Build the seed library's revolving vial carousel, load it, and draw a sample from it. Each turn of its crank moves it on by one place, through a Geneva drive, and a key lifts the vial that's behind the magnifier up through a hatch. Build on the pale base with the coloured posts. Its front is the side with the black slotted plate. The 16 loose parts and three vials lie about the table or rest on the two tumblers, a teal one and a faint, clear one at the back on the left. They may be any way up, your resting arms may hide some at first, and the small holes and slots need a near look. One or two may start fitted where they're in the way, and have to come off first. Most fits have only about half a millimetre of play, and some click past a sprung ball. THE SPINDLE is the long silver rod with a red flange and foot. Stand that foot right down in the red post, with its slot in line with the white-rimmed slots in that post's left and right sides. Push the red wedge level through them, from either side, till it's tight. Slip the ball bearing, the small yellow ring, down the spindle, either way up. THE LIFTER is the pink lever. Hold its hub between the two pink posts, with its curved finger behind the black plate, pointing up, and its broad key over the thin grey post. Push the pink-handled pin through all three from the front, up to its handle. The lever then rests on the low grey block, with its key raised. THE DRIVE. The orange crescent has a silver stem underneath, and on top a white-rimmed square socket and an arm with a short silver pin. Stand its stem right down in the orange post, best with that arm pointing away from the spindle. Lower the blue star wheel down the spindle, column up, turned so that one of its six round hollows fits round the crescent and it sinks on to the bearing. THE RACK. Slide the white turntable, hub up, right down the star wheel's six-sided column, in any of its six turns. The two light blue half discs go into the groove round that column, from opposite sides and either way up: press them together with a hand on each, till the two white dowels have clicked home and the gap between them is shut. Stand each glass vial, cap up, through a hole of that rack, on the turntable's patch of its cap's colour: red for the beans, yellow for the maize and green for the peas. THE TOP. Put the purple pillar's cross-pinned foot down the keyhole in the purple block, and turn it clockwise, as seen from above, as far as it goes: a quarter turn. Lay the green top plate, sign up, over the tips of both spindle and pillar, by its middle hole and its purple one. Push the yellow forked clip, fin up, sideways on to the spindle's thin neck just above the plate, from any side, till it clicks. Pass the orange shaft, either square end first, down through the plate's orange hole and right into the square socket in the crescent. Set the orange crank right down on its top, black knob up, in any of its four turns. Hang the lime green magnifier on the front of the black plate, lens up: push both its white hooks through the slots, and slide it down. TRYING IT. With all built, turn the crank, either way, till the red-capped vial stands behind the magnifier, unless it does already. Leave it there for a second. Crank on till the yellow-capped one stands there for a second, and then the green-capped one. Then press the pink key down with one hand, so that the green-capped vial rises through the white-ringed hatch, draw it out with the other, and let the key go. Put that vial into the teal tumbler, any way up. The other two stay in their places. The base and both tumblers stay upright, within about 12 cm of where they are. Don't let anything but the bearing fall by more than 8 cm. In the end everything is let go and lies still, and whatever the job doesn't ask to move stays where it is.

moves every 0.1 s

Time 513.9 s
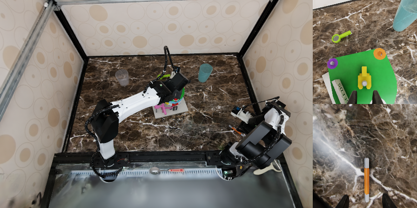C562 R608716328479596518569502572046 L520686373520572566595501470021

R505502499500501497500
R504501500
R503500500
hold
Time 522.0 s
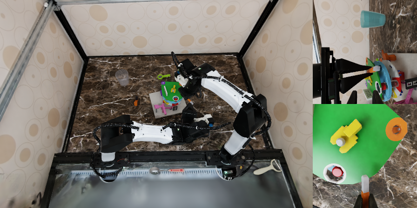C562 R534693366490598517585499553009 L536685347520527594497596473021

R495489508504502501492 L502513495507503513500
R496490508504501501492 L502513494507504514500
R496490508505501502492 L502513494507504513500
R496490509505501502492 L502512495506503512500
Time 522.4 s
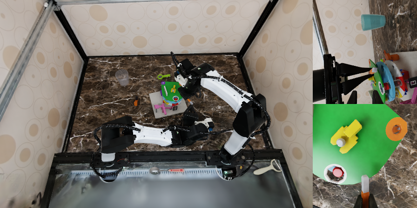C562 R534693366491598517586499552009 L537686345523523595486597480021

R496490509505500502492 L501512497505501509500
R496490508504500502492 L500511499503500507500
R496492507504500502492 L498513500502499506500
R498496504 L497514501501499505500
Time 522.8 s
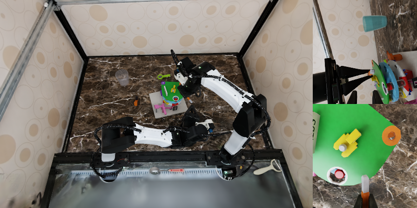C562 R533691367490597520586498551009 L538685344524521595482597483021

R499499502 L497515500500499504500
L497515500500499504500
L497513500500499504500
L498508500
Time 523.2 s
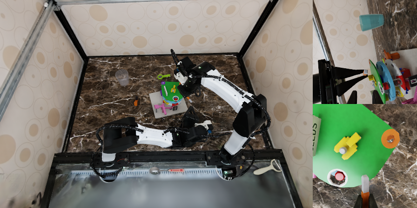C562 R532691368489597521586498551009 L537688344522522595479596483021

L499503500
hold
hold
hold
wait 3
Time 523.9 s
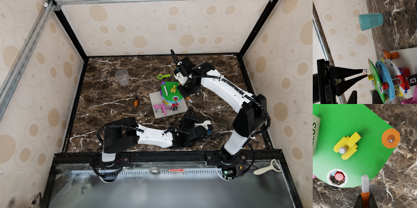C562 R532691368490597521586498551009 L537689344522522595479596483021

hold
hold
hold
hold
hold
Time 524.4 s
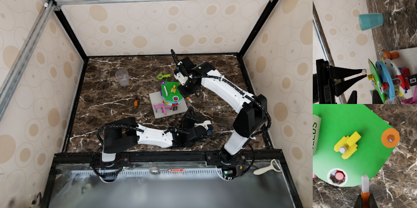C562 R533691368489597521586498551009 L537689344522522595479596483021

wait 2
L502501510
L503502517
L504502521499500500500
L505501522
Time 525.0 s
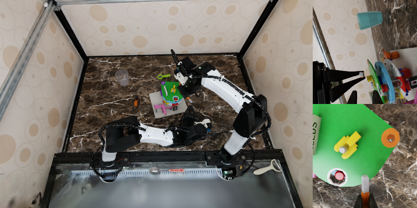C562 R533691368489597521586498551009 L537691348520522595477596483021

L507498519
L510495515499503497500
L511493513499503496500
L511491511500502496500
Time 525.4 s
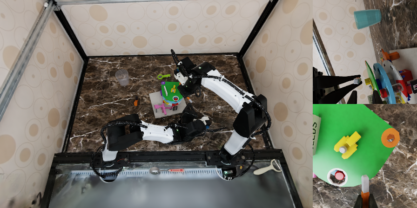C562 R533691368489597521586498551009 L537692352520523595476595482021

L511491511500502496500
L510492512500502496500
L509492513500502496500
L509491511500502496500
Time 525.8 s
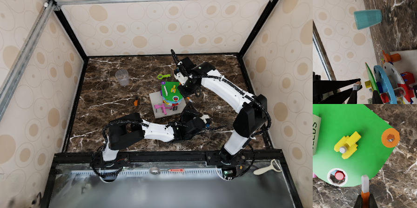C562 R533691368489597521586498551009 L537693354520523595476595482021

L509490507500502496500
L509490505500502496500
L508490506500502496500
L509490505500502496500
L508490505499502496500
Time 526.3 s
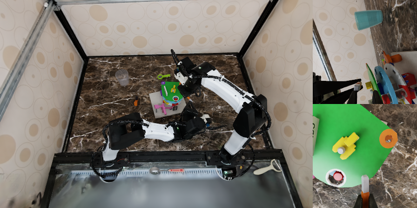C562 R533691368490597522586497551009 L538692354521523595477596482021

L507491505499502497500
L504495504
hold
hold
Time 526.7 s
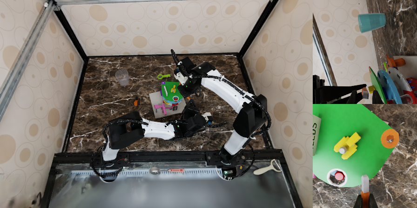C562 R533691368489597522586498552009 L540691356523523595479596482021

hold
hold
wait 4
L499500499500499500480
L499500500500499500480
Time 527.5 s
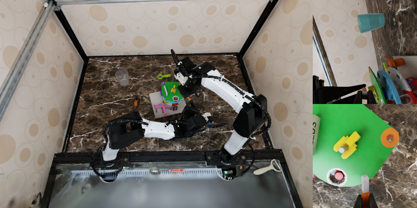C562 R533691368490597522586498551009 L540691356523523595479596482007

L499500500501499500494
L498499501501499500495
L499499500501499500495
L498499500501499500495
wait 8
R500500500500500500515
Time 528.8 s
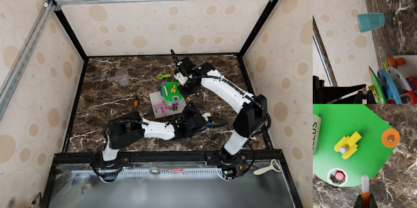C562 R533691368490597522586498552010 L540691356522523595478596482006

R500500500500500500515
R501500500500500500513
L502502500
L503503499
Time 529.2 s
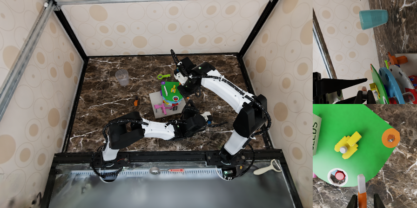C562 R532691368489597522586498552023 L539690356520521596480597483006

L503504499498502501495
R501492499 L503503499498502500495
R502484496 L503503499
R503471494 L503503499
R502460495 L502503499
